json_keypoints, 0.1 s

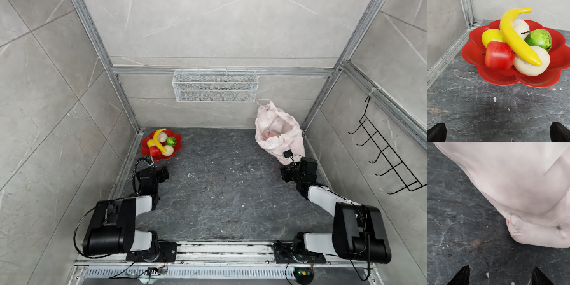R 372 -325 111, 81 4 -58, 23 -94 26, 57. L 356 361 102, 87 25 -43, 27 -96 0, 93. Camera -116 54 872, 65 0 -76, 0 -100 1
{"right": {"points": [274.2, -330.1, 180.7, 362.6, -289.1, 100.8, 380.6, -361.1, 120.7]}, "left": {"points": [251.3, 331.9, 153.5, 371.1, 307.2, 102.3, 340.4, 415.7, 102.3]}}

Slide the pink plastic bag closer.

{"right": {"points": [278.6, -347.7, 196.9, 347.0, -302.9, 101.3, 381.7, -365.2, 126.9]}}
